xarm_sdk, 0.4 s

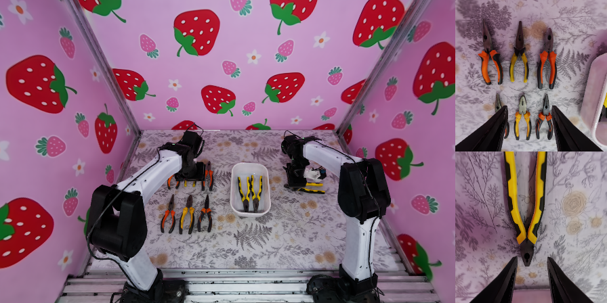R 382 -225 45, -4 -11 -99, -100 8 3, 49. L 376 204 120, 26 0 -97, -1 -100 0, 65. Camera -49 63 797, 64 0 -77, -1 -100 -1
right.set_servo_cartesian([382.4, -224.9, 44.9, 178.4, -6.5, -94.3])
right.set_gripper_position(450)
left.set_servo_cartesian([376.4, 203.8, 119.9, -179.8, -15.0, -0.5])
left.set_gripper_position(593)

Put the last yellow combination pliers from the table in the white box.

right.set_servo_cartesian([389.1, -225.5, 22.0, 180.2, -5.8, -94.5])
right.set_gripper_position(453)
left.set_servo_cartesian([376.5, 203.8, 119.9, -179.8, -15.0, -0.5])
left.set_gripper_position(600)
